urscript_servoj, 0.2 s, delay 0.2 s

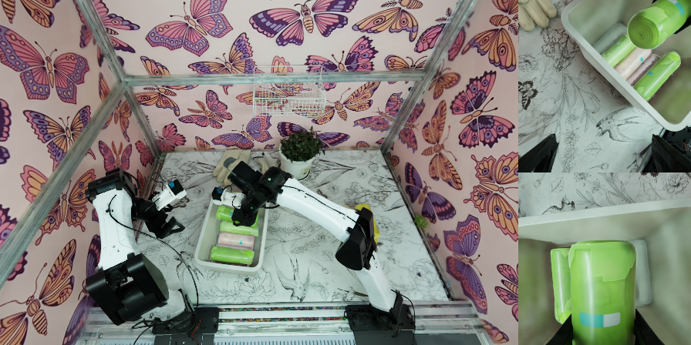R joints 56 128 131 -69 -11 -18, 267 140 183, 6 44 -90, 97 -23 -4, 41. L joints 27 84 83 -89 30 79, 249 337 214, 22 -47 -86, -80 -59 12, 90. Camera -118 72 883, 63 0 -77, -1 -100 -1
servoj([0.9755, 2.2304, 2.2786, -1.2089, -0.1849, -0.3178]) # right
rq_move(140) # right
servoj([0.4689, 1.4708, 1.4456, -1.5598, 0.5314, 1.3769]) # left
rq_move(3) # left

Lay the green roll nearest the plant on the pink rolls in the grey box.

servoj([1.0051, 2.3393, 2.1389, -1.0987, -0.2211, -0.3611]) # right
rq_move(198) # right
rq_move(1) # left
